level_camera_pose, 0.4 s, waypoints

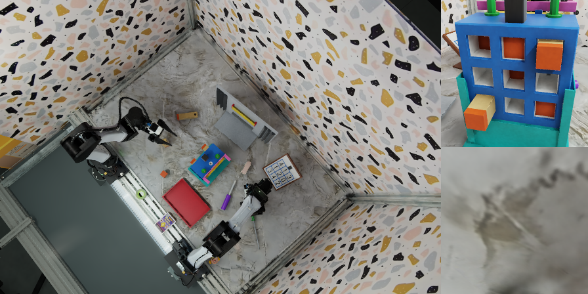R 153 1488 -83, 8 91 -41, 98 0 19, 33. L -209 1335 243, 87 4 -49, -49 0 -87, 43. Camera 1508, 0 99 16, 100 0 0
R538872229508591459598500519033 L448834311587504451451500413043

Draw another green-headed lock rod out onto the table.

R537858229506592461598502519028 L448834311587504451451499413044
